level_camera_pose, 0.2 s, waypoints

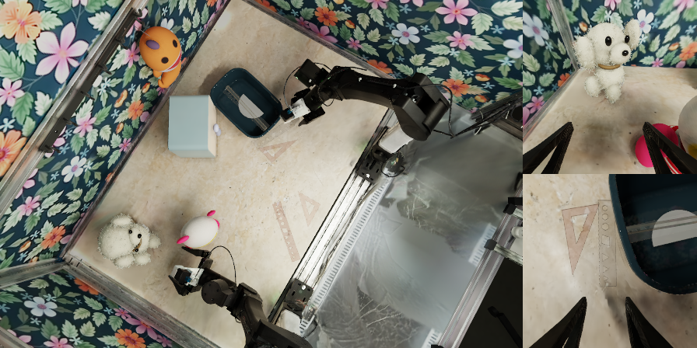R 120 1038 303, -40 89 -24, -51 0 86, 51. L -258 987 -179, -88 29 38, 40 3 91, 92. Camera 1088, 0 99 10, 100 0 0
R530759326460589476449500586051 L436747205412529538540503591092

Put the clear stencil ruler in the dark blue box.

R529759325459587473446500584050
